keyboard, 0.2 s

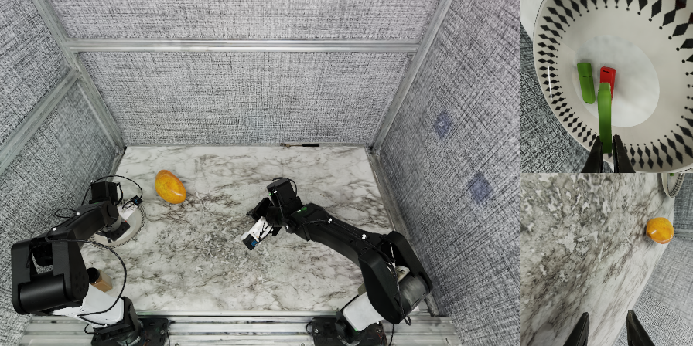R -20 757 440, -62 70 37, -58 -72 39, 33. L -500 824 440, -41 87 28, 72 49 -49, 7. Camera 893, 0 77 64, 100 0 0

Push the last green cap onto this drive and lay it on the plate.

L> f17 w1 x7
